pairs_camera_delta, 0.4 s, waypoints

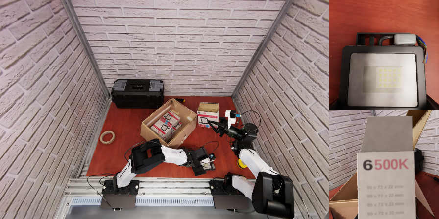R 264 61 749, -82 -48 31, 54 -47 70, 38. L 230 352 850, 53 45 72, 18 77 -61, 90. Camera 893, 2 -63 -78

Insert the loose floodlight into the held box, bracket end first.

R: position x=+0 y=+0 z=+0 grip=-3 | L: position x=+0 y=-17 z=-27 rotation rx=+2.2 ry=+1.2 rz=+1.4 grip=-41
